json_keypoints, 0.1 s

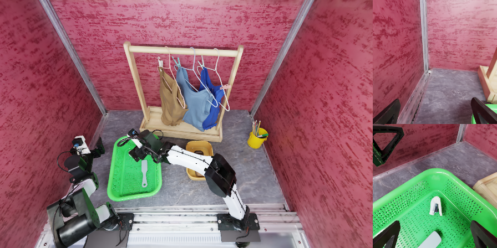R 316 212 186, 44 70 -56, 85 -53 0, 94. L 332 451 207, 98 21 -2, 21 -98 1, 92. Camera -120 -26 899, 64 -3 -77, 0 -100 3
{"right": {"points": [263.8, 127.8, 252.8, 267.9, 242.4, 185.7, 364.9, 181.8, 185.5]}, "left": {"points": [214.9, 425.5, 209.6, 344.1, 395.9, 207.7, 320.4, 505.6, 207.0]}}

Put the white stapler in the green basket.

{"done": true}
